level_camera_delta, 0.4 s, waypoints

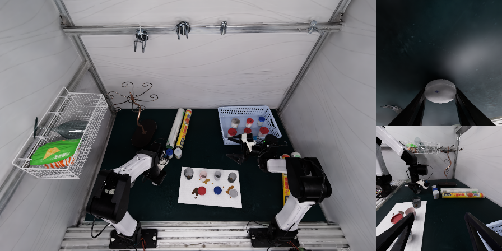R 203 746 452, -98 2 21, 21 0 98, 92. L -173 889 341, 0 100 0, 87 0 -50, 53. Camera 905, -1 78 62, 100 1 0

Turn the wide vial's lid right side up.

R500500500500500500501 L500503500500500500527
